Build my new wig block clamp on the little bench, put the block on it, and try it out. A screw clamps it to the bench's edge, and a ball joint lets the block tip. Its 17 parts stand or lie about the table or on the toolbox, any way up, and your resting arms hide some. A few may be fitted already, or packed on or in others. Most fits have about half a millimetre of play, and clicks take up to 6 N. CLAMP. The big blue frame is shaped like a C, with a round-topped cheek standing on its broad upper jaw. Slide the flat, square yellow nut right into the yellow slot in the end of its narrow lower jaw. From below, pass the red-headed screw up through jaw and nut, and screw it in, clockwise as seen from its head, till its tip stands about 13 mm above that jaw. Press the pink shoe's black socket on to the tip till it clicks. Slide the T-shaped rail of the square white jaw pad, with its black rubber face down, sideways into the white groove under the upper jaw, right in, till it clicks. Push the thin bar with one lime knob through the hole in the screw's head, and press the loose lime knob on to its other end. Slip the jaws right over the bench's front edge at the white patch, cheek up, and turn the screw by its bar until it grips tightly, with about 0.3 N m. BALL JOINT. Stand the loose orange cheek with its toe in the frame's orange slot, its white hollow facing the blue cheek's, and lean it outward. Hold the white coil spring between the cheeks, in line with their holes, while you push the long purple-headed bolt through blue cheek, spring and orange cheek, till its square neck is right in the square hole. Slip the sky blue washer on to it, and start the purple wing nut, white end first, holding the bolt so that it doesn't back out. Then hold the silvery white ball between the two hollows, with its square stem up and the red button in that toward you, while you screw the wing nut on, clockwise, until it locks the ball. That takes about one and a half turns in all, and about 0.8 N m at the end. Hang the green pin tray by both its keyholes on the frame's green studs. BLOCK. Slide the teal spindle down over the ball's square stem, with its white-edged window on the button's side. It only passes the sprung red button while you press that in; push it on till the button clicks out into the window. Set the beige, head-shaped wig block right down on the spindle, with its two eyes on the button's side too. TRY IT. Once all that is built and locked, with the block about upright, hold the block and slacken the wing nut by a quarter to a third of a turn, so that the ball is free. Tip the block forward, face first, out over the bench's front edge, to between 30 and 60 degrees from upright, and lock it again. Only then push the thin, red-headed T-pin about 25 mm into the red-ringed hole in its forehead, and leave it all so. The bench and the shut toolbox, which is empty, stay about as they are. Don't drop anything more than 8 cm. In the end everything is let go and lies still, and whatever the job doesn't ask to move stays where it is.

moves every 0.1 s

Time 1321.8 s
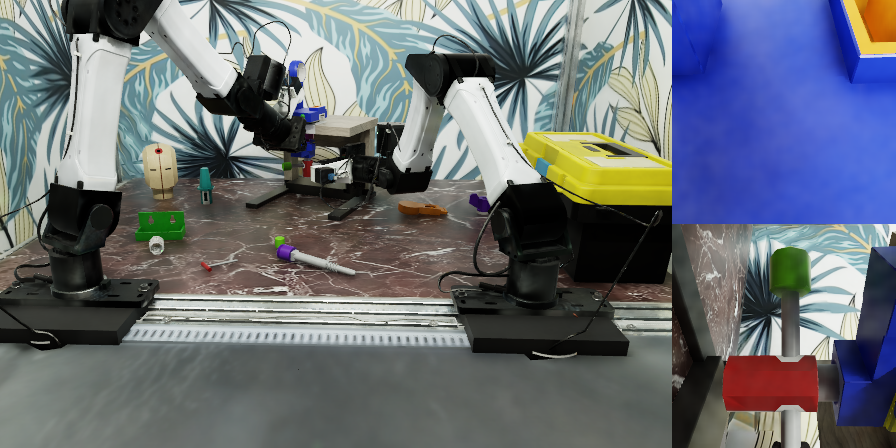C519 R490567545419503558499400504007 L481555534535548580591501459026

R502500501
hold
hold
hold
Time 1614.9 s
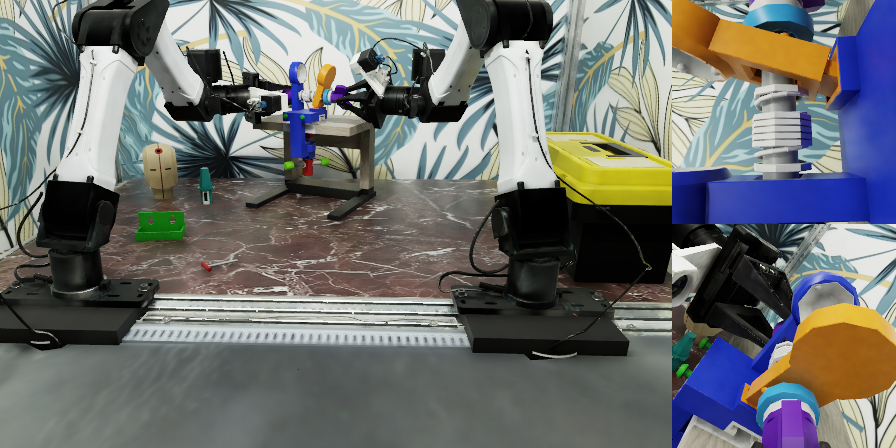C519 R500529533409500541534444576024 L477529547588497547502600502026

R495500502437499529490 L506501497498503501490
R495500502429499533490 L506500497498503501490
R495500502425499535490 L506501497498503501490
R495500502423499536490 L506500497498503501490
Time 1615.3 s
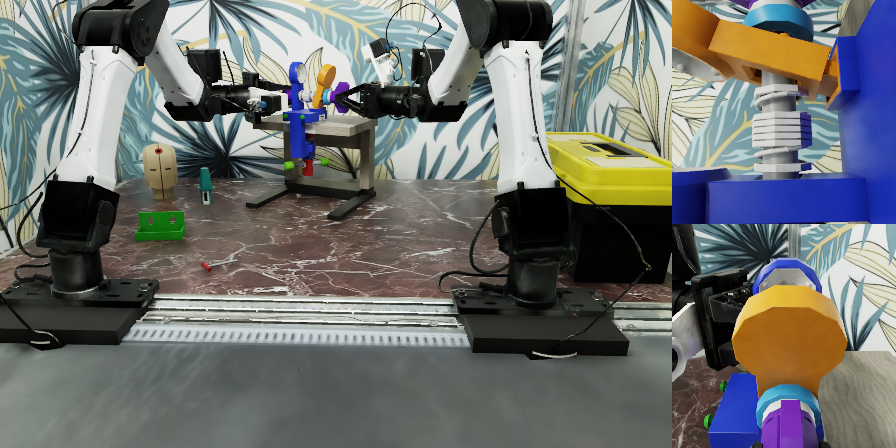C519 R500530534409500541541511591024 L477529547588497547502600502026

R495500502422499536490 L506500497498503501490
R495500502421499536490 L506500497498503501490
R495500502421499536490 L506500497498503501490
R495500502421499537490 L506500497498503501490
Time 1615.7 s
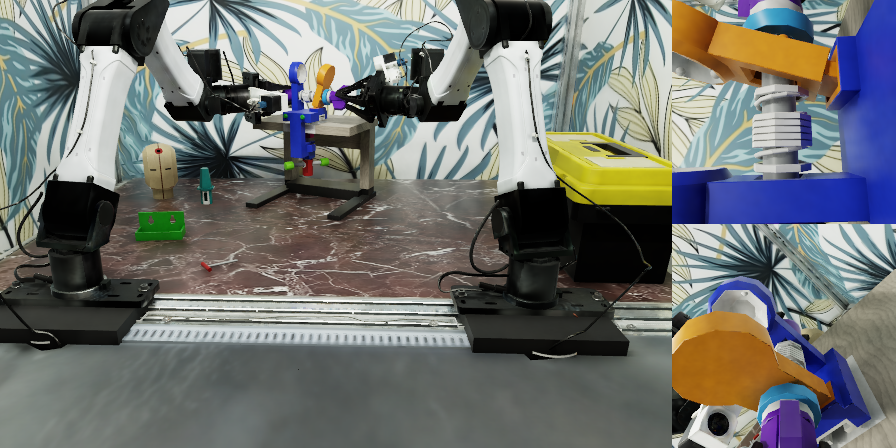C519 R500530534409500541525580555024 L477529547588497547502600502026

R495500502421499537490 L506500497498503501490
R494500502421499537490 L506500497498503501490
R495500502443500526490 L506500497498503501490
R495500502464500516490 L506501497498503501490
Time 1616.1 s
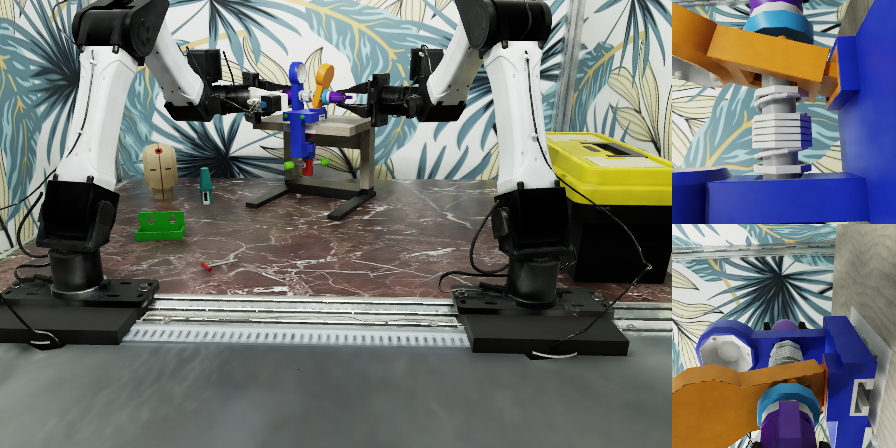C519 R500531534409500541497600493024 L477529547588497547502600502026

R495499502482500509490 L506500497498503501490
R495500502490501505490 L506500497498503501490
R496499502495501503490 L506501497498503501490
R496499502497501502490 L506500497498503501490
